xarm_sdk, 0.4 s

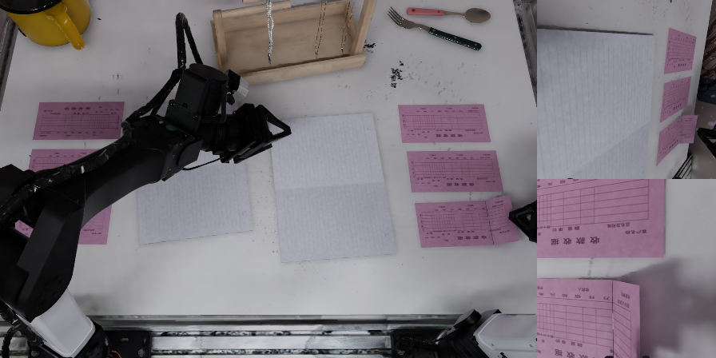R 220 -435 58, 41 31 -86, 0 -94 -34, 13. L 353 -7 104, 22 -77 -60, 7 -60 80, 50. Camera -4 -1 852, 35 1 -94, 0 -100 -1
right.set_servo_cartesian([219.7, -435.1, 57.6, -158.2, -22.6, -8.4])
right.set_gripper_position(123)
left.set_servo_cartesian([353.3, -7.3, 103.9, 126.8, -4.6, 12.7])
left.set_gripper_position(467)

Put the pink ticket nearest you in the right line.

right.set_servo_cartesian([216.7, -430.0, 69.4, -156.8, -21.4, -9.4])
right.set_gripper_position(471)
left.set_servo_cartesian([353.3, -7.3, 103.9, 126.9, -4.7, 12.8])
left.set_gripper_position(469)
